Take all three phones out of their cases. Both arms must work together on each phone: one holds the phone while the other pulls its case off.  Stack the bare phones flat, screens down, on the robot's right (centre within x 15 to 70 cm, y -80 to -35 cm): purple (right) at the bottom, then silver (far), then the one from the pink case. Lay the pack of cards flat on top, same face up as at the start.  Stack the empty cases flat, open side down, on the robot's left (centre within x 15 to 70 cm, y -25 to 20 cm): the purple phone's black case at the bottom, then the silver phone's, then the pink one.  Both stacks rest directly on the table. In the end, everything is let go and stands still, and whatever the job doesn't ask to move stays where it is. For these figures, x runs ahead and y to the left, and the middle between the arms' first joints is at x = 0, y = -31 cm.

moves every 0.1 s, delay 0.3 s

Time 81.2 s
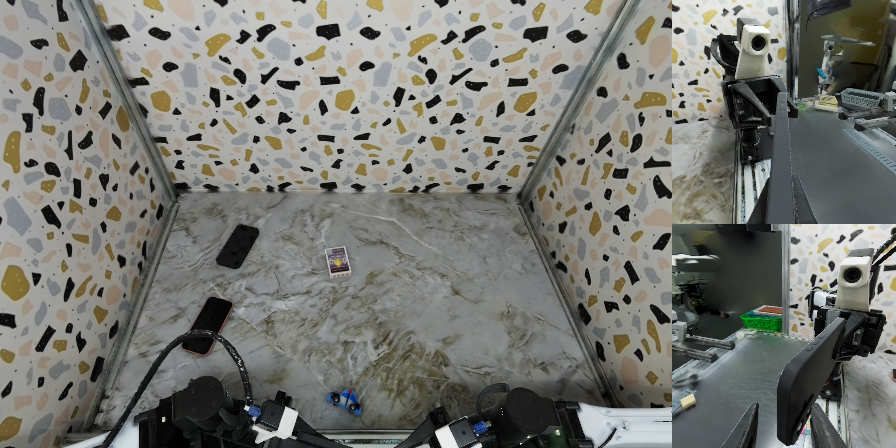C549 R522655268405499468468501595037 L500656275597500474474499403009

R498500500501491501500
R497500500501486501500
R498501495501482500500
R500498490500479501500
R502495488501478503500
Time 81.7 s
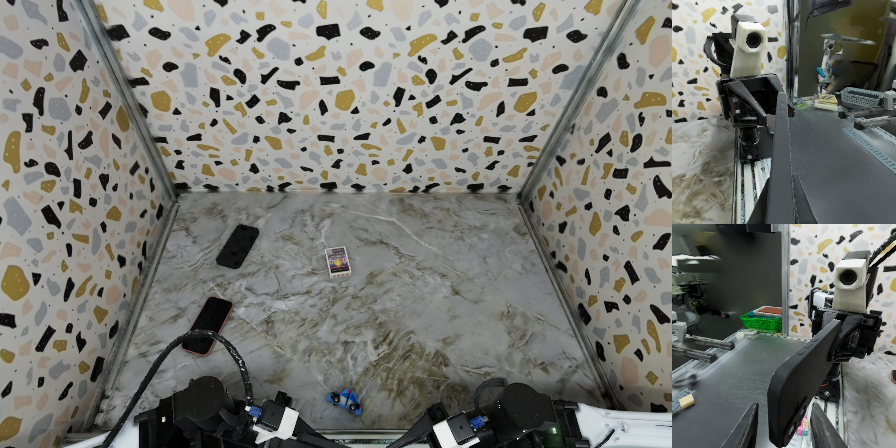C549 R521655270406500467467501594037 L500656275597501474474499403009

R502492489501478504500 L500498499
R503490490501479504500 L500498499
R504488491501484504500 L500498499
R505488492502489504500 L500498500
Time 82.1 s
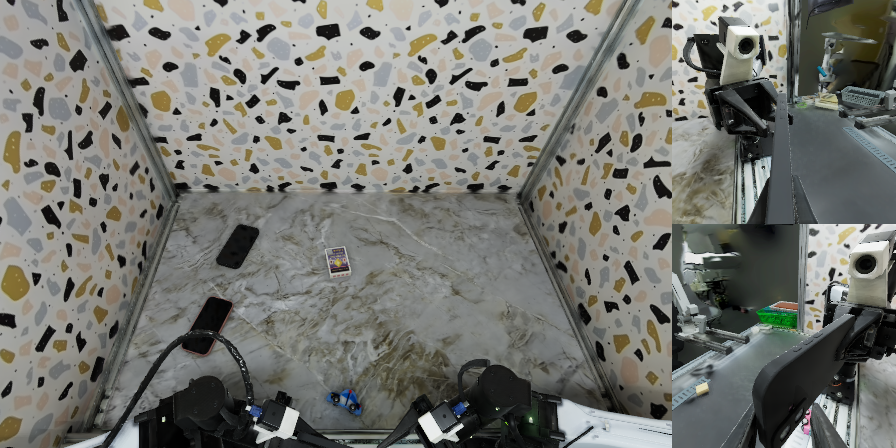C549 R519657271412502453453503588037 L500657276597501474474499403009

R505490494501493504500 L500498500
R503493496501496503500
R501495498
R500498499
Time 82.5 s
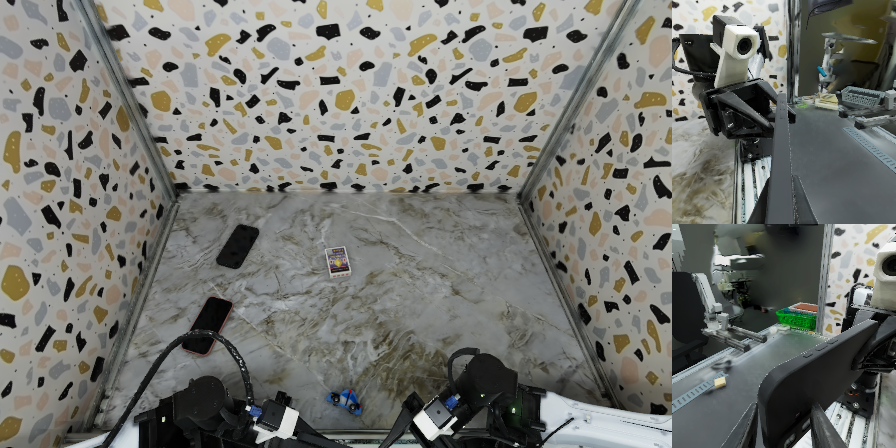C549 R519657269419500442442503581037 L499657276597501474474499403009

hold
hold
hold
hold
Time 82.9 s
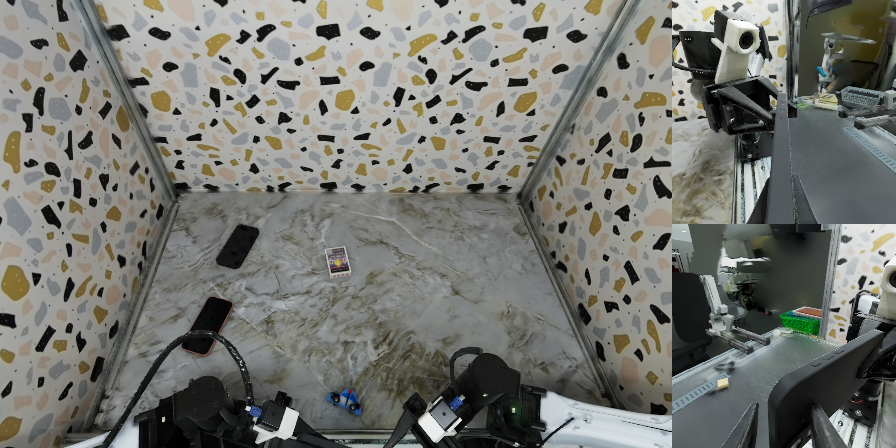C549 R520655268420499440440500580037 L499657275597501474474499403009

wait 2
R500501501500500499495
R500501501500500499495
R500501500500500499495
R500502499500500499495
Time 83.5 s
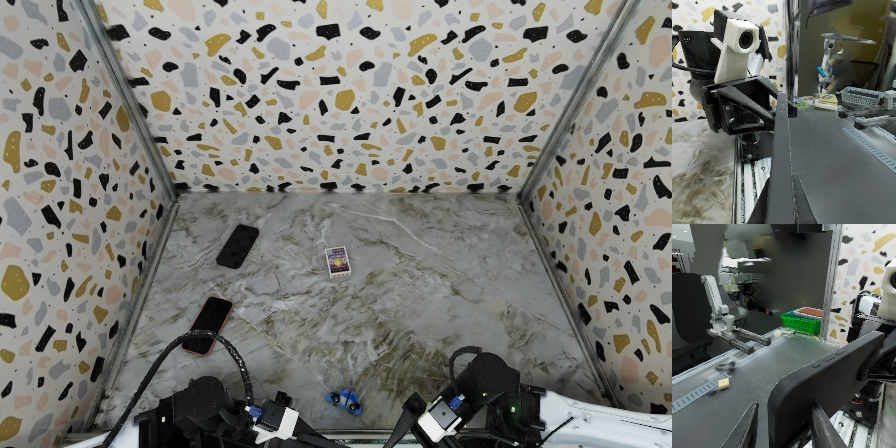C549 R520655268421499439439500579036 L499657275597501474474499403009

R500503499500500499495
R500502499500500499495
R500501499500500500495
R500501500
